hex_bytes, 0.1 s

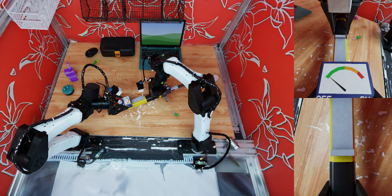R 34 765 407, -31 90 -31, -31 21 93, 33. L -114 752 353, 90 39 19, 29 -23 -93, 60. Camera 869, 1 89 46, 100 -1 0

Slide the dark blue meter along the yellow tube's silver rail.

800800800800800800C85800800800800800800729
